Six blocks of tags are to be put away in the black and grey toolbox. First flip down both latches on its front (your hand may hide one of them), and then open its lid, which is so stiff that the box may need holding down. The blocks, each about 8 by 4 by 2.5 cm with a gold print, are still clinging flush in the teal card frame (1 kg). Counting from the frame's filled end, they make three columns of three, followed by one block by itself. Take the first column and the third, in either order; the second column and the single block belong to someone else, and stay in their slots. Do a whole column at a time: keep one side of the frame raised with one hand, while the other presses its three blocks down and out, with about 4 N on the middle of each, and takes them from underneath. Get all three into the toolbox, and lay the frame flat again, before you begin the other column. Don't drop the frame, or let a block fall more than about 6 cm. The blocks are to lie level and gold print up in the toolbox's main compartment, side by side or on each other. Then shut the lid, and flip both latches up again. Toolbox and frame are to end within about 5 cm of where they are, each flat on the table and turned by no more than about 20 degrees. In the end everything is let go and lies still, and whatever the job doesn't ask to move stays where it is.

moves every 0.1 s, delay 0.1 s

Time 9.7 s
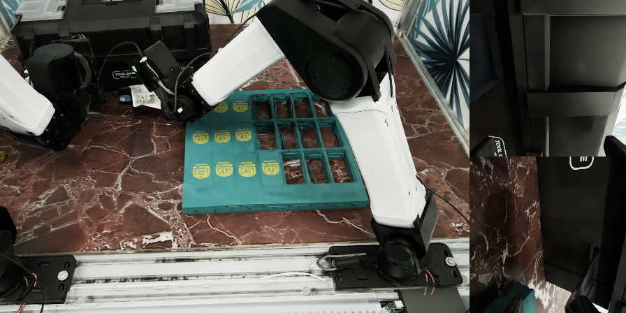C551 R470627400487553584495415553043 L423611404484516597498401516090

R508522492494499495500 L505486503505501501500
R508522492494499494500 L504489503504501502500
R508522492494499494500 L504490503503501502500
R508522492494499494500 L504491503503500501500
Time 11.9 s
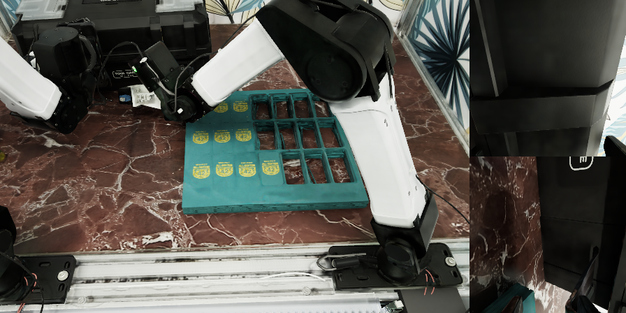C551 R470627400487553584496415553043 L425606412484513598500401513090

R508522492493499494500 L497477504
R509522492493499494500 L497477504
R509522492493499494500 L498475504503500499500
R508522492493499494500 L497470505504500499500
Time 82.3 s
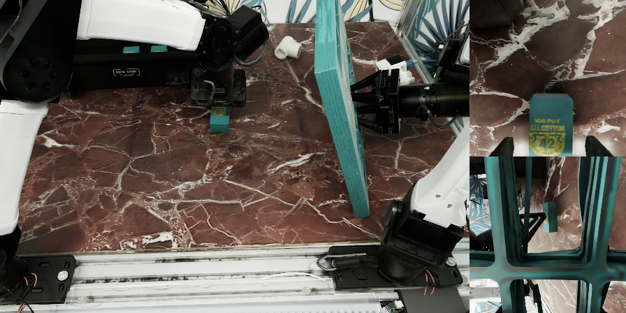C551 R550612371413537532538592497050 L493632391499591541600502498060

L501522502
L500516501
L499511499
L498507499
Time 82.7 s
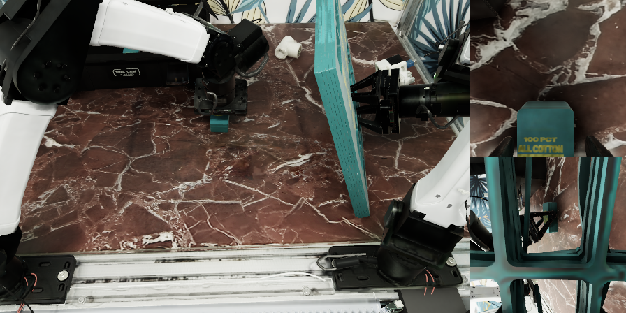C551 R550612371413537532538592497050 L494637391500591542600501497060

L497506498
L496506498
L496506497
L497504497498502501465
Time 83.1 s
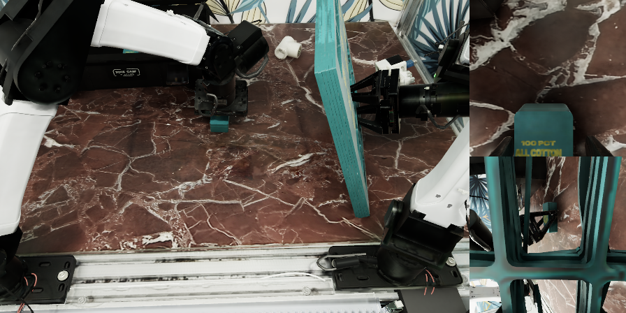C551 R550612371413537532538592497050 L494638391500591542600501497060

L499502499499501500465
L501500499499501499481
L501500500500500499488
L501500500500500499488
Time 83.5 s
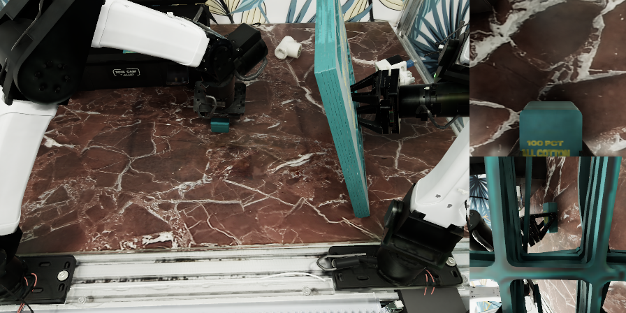C551 R550612371413537532538592497050 L494639391500591541600502495038

L501500500500500499488
L500478500
L499456500
L495435501
L492416504
L492426504503499497490
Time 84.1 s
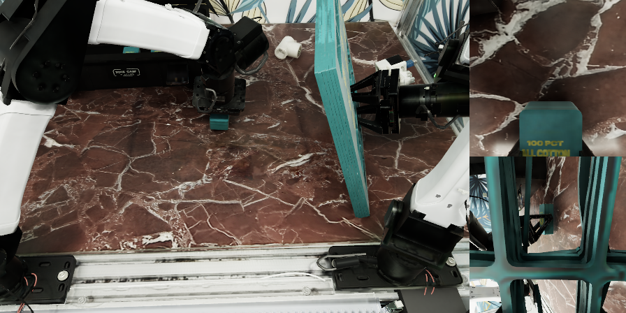C551 R550612371413537532538592497050 L493633390499592539600503495038

L492448502
L492473498
L494487497
L497487499
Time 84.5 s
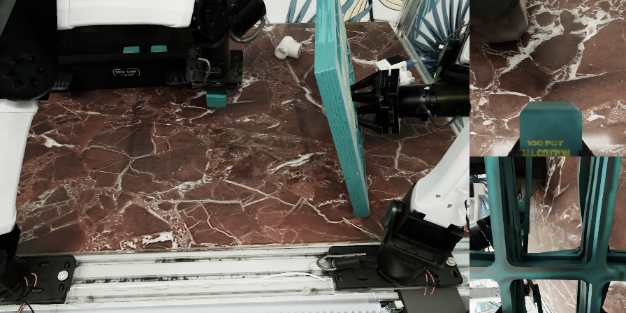C551 R550612371413537532538592497050 L492620391501591540600501496038

L498486501
L500486502
L501486503
L501488503
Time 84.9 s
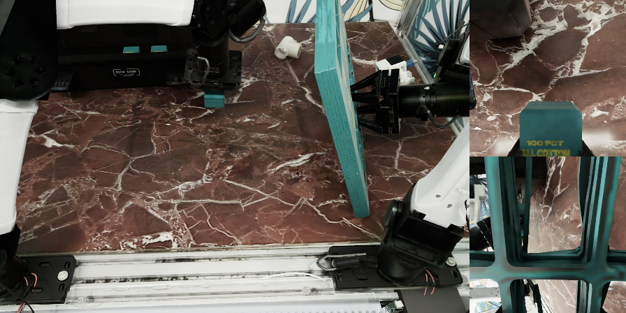C551 R550612371413537532538592497050 L491620391500592539600502495038

L500491502
L500493502
L500496501
hold
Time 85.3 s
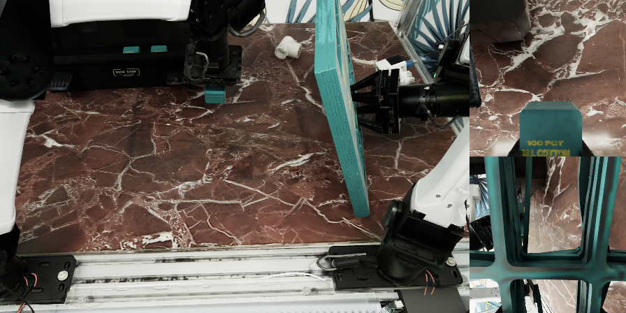C551 R550612371413537532538592497050 L492617391501591540600501496038

hold
hold
L490489503500501501490
L480478506500502501490
L472468507500503502490
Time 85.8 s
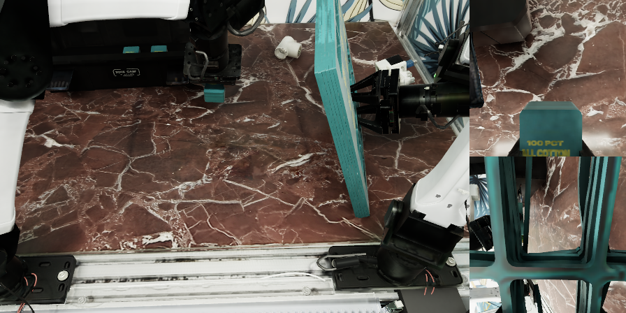C551 R550612371413537532538592497050 L490616391501591541600502495038

L479473505
R500503502500501497490 L477482505501502499490
R501507505499502494490 L471494505501502499490
R502510507499503491490 L464502506500501499490
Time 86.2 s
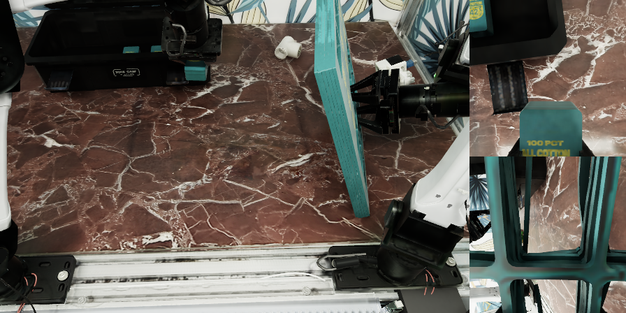C551 R550612371413537532538592497050 L481606395501590544600502495038

R500511507499504488490 L460504508500500499490
R499513508499504485490 L462504509501500498490
R498514509499505483490 L464505507
R501513508500505486490 L477506504500503498490
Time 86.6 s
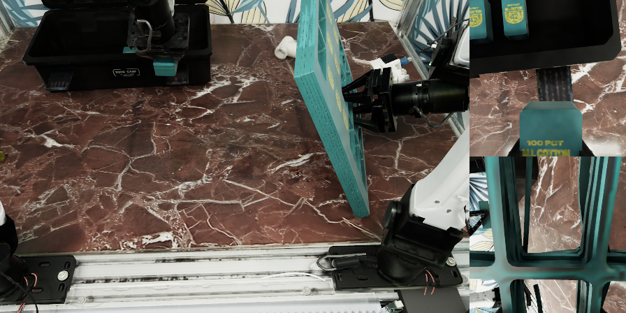C551 R548613371417545532546589495050 L466605396498589545600503499038

R501514507500505485490 L477505505501503498490
R499514506501504485490 L475506505501503498490
R498515505501503483490 L468508504500502498490
R501514505502503485490 L475506504500502497490
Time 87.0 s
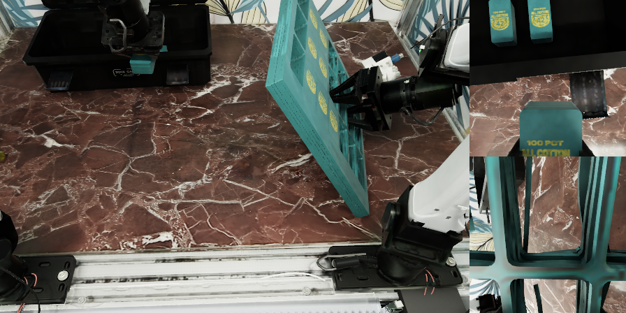C551 R545615372423554532556583493050 L455604398497589546600503500038

R501515504502503485490 L475505505501502497490
R500516504502502484490 L474506505501503497490
R499517503503502482490 L469507505500502498490
R501515503503502484490 L476507505500502498490
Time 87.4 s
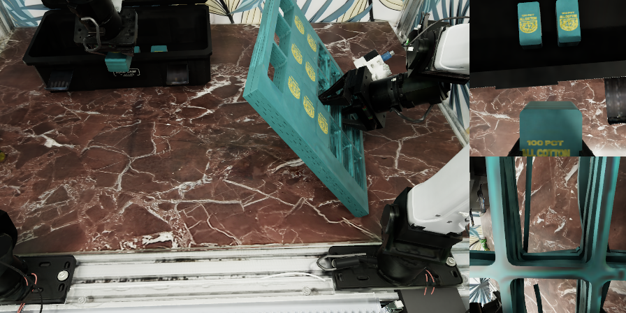C551 R542617372429562532564577492050 L443604399497588547600503502038

R503516503503502483490 L477506509501502498490
R504518503503502482490 L476508512501502497490
R503519503503502481490 L471508514501502497490
R506517503503503483490 L477508512501501497490
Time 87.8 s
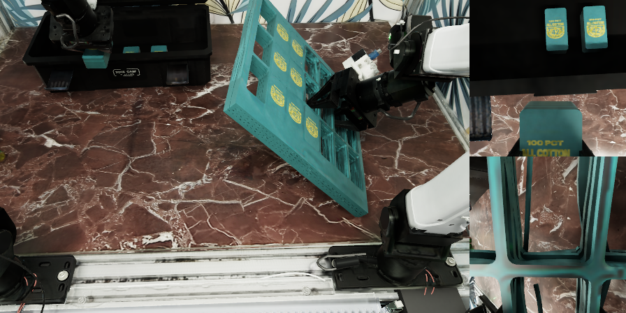C551 R539619372435569531571570493050 L431603401495588548600503504038

R507518503503502482490 L483508519500502497490
R507519503503502480490 L487510527500502497490
R507520503504502478490 L486510537500502497490
R509521503504503477490 L489514546
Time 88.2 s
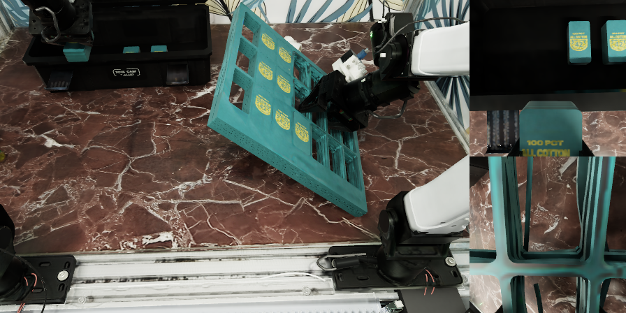C551 R536622372442575531578563494050 L422602406494587550600503507038

R510521503504503477490 L495517548499501498490
R511522503504502477490 L503518548499502497490
R515519504504503480490 L506518533498502497490
R516520504504503480490 L506526530496502497490
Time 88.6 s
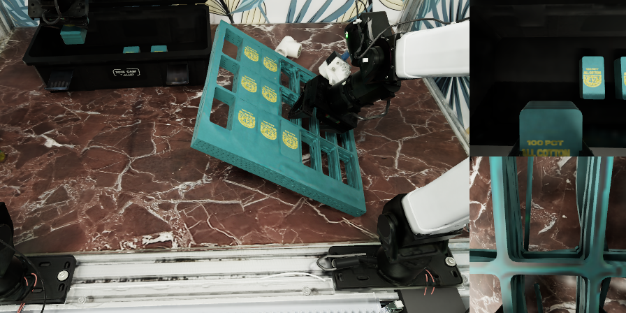C551 R533624371451582530585552496050 L417602421492585552600503509038

R516522504503503479490 L505534530495502497490
R515524504503502477490 L504541537495502497490
R516522504503502479490 L504539526494502497490
R518521504503502479490 L504545520494502497490
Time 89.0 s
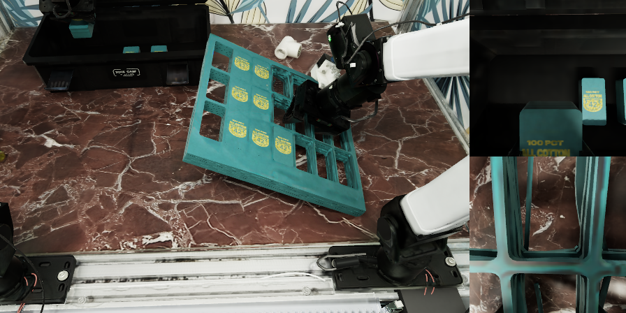C551 R531628371459586531590543497050 L417606431493585551600503509038

R517520504503503479490 L505548516494502497490
R509518501500505483490 L505554521494502496490
R501511499498508492490 L505549518495502496490
R497507498497511497490 L505552512495501496490
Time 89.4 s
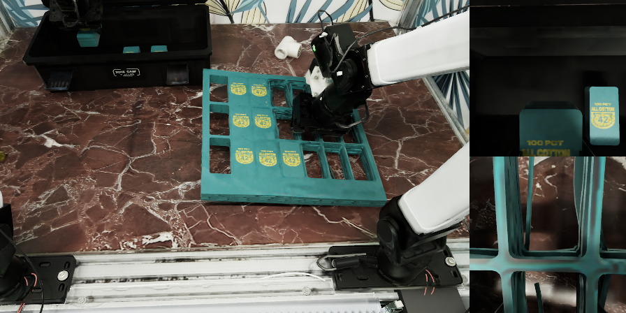C551 R536634373480592535598518508051 L416616436493588547600503509038

R496504498497514500490 L505550507495501497490
R495504498496514501490 L506550507495501497490
R494504497496515502490 L505553505494501497490
R495502497496516504490 L505548503495501497490
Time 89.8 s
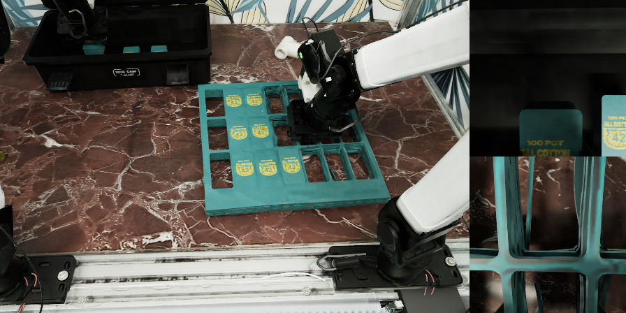C551 R536637373488593535599509512051 L416626437493590543600504509038

R494502498497516503490 L505535503497501497490
R493503499497516502490 L505524504499501496490
R493505498496516500490 L505522502498501497490
R494506496496516499490 L505523501497501497490
